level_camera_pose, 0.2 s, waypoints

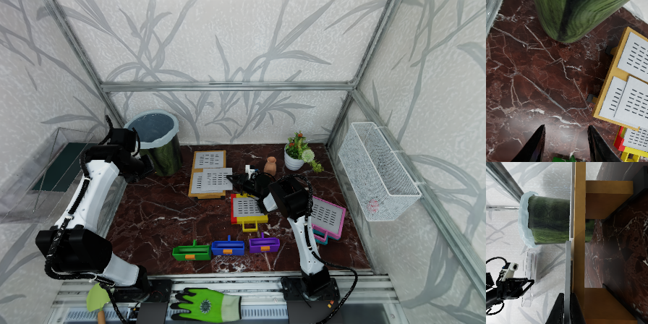R -67 797 560, -89 0 46, 0 100 0, 4. L -368 642 474, 2 91 42, 88 -21 42, 41. Camera 893, 0 77 64, 100 0 0
R483699390411500546500600500004 L408661369502591542588479542041

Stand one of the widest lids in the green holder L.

R485695388410500543501600503000 L408661369502591542588479542042
